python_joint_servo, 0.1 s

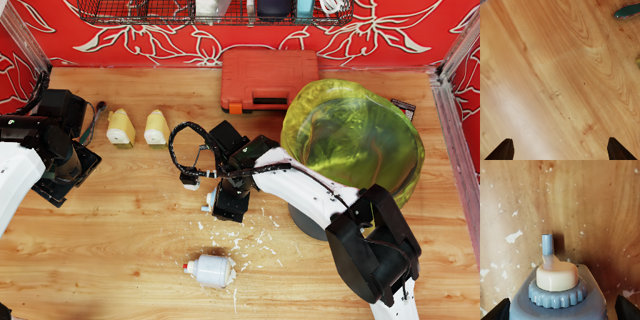R joints 43 124 96 -49 -12 -40, 322 32 53, 2 31 -95, 99 -12 -1, 81. L joints -4 92 79 -69 -18 -61, 314 334 165, 15 28 -95, 86 -50 -1, 70. Camera 12 -24 838, 46 3 -89, 2 -100 -2
right.servo_j([0.748, 2.171, 1.668, -0.854, -0.206, -0.697])
right.gripper.move(0.081)
left.servo_j([-0.068, 1.599, 1.373, -1.203, -0.307, -1.071])
left.gripper.move(0.070)

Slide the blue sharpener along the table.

right.gripper.move(0.041)
left.servo_j([-0.068, 1.599, 1.373, -1.205, -0.307, -1.071])
